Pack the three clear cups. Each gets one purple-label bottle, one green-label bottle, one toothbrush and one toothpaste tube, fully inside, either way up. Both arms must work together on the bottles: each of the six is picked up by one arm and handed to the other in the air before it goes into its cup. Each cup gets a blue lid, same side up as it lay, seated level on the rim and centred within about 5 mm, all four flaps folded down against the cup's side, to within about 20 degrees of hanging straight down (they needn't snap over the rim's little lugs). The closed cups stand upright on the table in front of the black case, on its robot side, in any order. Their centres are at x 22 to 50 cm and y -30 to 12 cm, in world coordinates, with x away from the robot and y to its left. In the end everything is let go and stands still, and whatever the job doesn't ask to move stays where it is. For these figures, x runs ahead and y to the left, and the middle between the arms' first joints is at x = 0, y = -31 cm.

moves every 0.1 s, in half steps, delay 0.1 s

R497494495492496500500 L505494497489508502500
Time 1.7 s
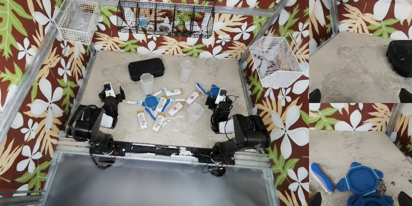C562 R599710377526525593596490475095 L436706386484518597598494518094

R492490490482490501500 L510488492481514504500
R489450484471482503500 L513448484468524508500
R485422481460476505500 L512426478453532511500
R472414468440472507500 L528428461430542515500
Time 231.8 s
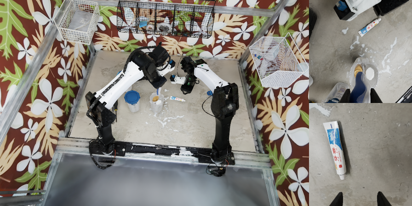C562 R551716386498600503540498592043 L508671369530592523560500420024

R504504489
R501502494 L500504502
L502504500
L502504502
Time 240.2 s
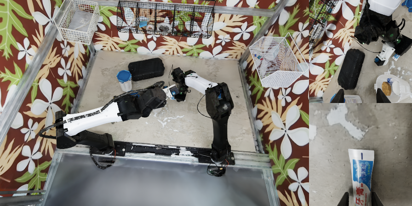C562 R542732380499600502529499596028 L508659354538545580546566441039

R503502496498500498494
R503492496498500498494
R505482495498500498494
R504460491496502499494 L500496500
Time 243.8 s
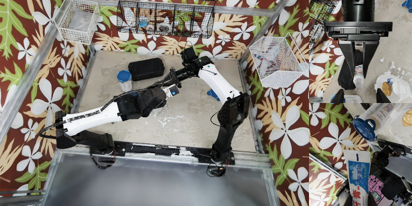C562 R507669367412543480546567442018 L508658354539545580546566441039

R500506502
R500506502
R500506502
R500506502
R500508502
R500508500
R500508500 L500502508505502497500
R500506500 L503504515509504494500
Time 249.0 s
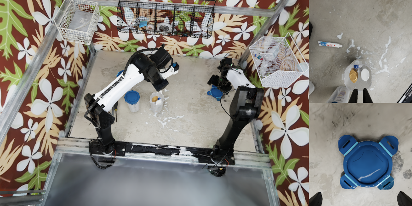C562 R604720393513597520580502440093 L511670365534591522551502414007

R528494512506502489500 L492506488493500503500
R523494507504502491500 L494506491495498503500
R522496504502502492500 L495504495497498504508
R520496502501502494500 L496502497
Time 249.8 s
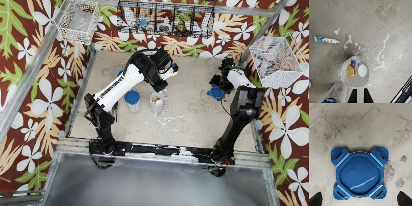C562 R607719394517596522580499440093 L510671363532593519552500414016

L502500502500500500494
hold
hold
hold
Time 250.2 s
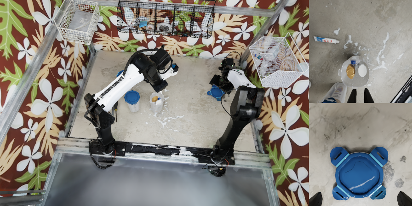C562 R607719394517596522580499440093 L510671363532593519552500414010

hold
hold
hold
hold
hold
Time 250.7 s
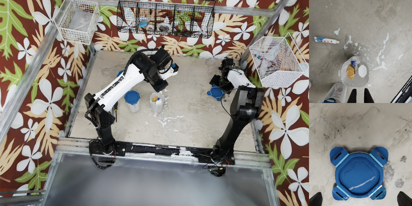C562 R607720394517596522580499440093 L510671364532593519552500414010

R481496504502494500500 L498492510516494503500
R464496505502490500500 L494486519532486504500
R421494509502476500495 L482472517562476508500
R381494514502466502495 L468454510586470509500
R344492517502454502494 L454426507606464502500
R330490516504450503494 L445404520615458496500
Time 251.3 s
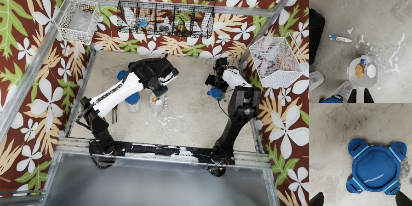C562 R593719396514596524588499452088 L507671361523585547556529422010

R329488518506450503494 L450418529597460492500
R330492516506450503494 L460434529577466492500
R330496516506448503494 L475456524548476493500
R328498514506448503494 L485470515530484494500
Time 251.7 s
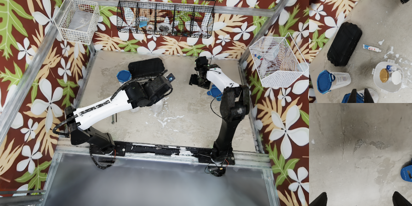C562 R565718400507595530598500478079 L501664363515561578564554445010

R328496514506448503494 L490474508518490493500
R328494514507448503494 L491480502513494494500
R329494512508448502494 L492484500511496496500
R329496508508446502494 L492484500509496496500
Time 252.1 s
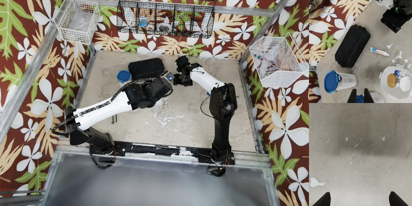C562 R541717403498594535600501502072 L501663364513558580565556449010

R338498503510448500494 L492486498509496496500
R350498497511450498494 L492486498509496496500
R387500494506460499494 L494488499507498495500
R418500494506470499494 L496490499505498497500
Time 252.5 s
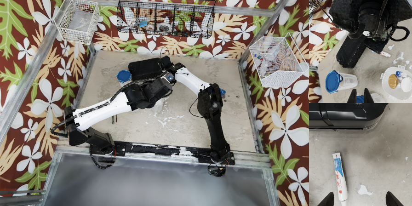C562 R512716406487590541595500531063 L500662364513556582566556451010

R459502492502484498494 L498494500
R480502490498490500494
R491502494498496500494
R495502495498496502494
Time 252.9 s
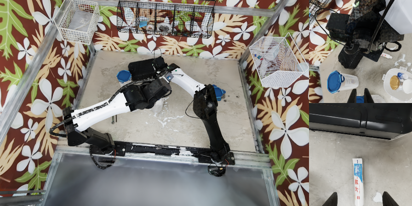C562 R508716405485590541593499536054 L500661364513554583567556452010

R495506495498498502494
R495506495498498502494
R495506495498498502494
R495506495498498502494
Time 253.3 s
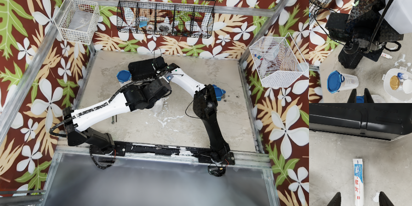C562 R508716405485590541593499537047 L500661364513554583568556452010

R497506495498498500494
R497506495
R499504496
R498504498
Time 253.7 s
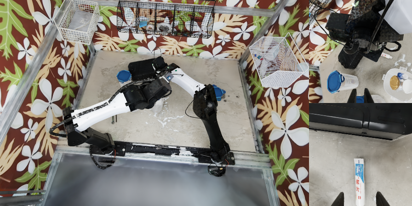C562 R507716405484590540593499537040 L500661364513554583568556452010

hold
hold
hold
hold
hold
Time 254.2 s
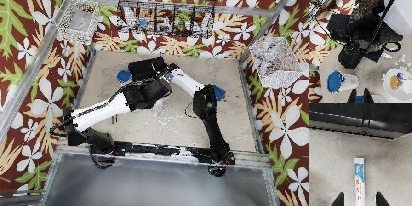C562 R507717405485590540593499538040 L500661364513554583567556452010

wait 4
R498504502502500502500 L503502493498504500500
R497510506504500503500 L507502483494508501500
R497532504 L520496469494512499513
R498550502 L530488461494516497513
R498560500 L545482468500516492520
R497558504505502505500 L551484479504512491513
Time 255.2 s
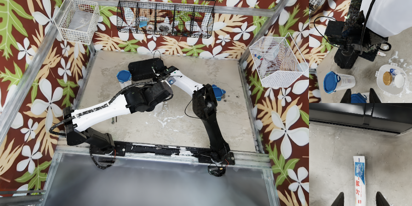C562 R508723404485591539593499538040 L503661359518557580563556446025

R495548507505502505500 L546494495506506491510
R495538507505502505500 L544498506507504493500
R494524509505502505500 L526494511507500493500
R497518506 L515494509505500495500
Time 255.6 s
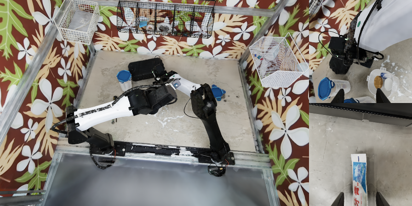C562 R508731403485591539593499538040 L509662357523555580562555444038

R497512504502502502500 L507494505
R498510502 L505496505
R500510502500502500495 L505498505
R500508502500502500495 L505498505
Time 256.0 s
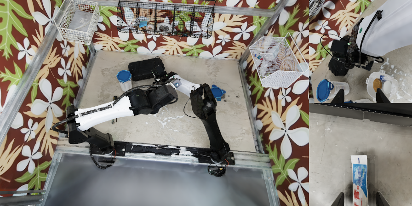C562 R508732403485591539593499538038 L509661357524555580563554444038

R500504502502502502494 L505498505
R500500502502502502494 L503498505
R500500502502502502494 L501500504
R500500500502500500494
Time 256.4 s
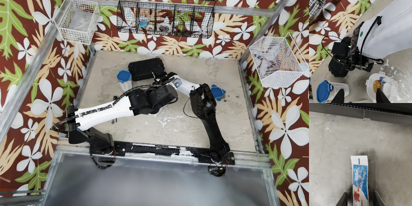C562 R508732404484590540593499538030 L510661357525554581563554444038

R500502498500500500494
R502500498498500500494
R505494495498500500494
R505486493496500497494
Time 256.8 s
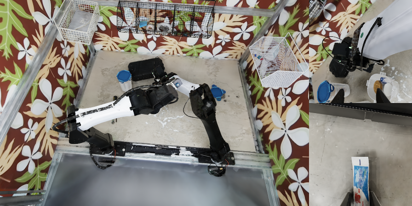C562 R507732404484590540593499538022 L510661357524554581563555445038

R506466491496500499494
R507444487494500499494
R506414479486502509494
R503384474479502522495
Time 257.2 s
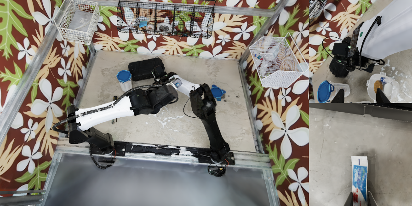C562 R508731402486592536593499538017 L510661357524554581563555445038

R508348459467512545495
R515318444456520559507
R520300427444536569500
R514298409433546575500
